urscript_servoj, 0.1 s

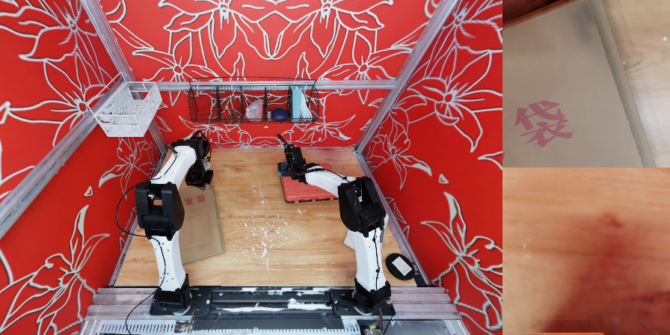R joints 23 129 95 -12 14 12, 554 -119 60, 70 4 -71, 8 -100 2, 75. L joints -3 120 108 -78 0 2, 401 277 108, -1 0 -100, -9 -100 0, 0. Camera -59 63 787, 65 1 -76, 0 -100 -1
servoj([0.4077, 2.2471, 1.6508, -0.2055, 0.2357, 0.2115]) # right
rq_move(58) # right
servoj([-0.0488, 2.0917, 1.8790, -1.3610, -0.0060, 0.0268]) # left
rq_move(255) # left

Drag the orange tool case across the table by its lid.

servoj([0.5044, 2.1729, 1.5753, -0.2438, 0.2479, 0.2718]) # right
rq_move(86) # right
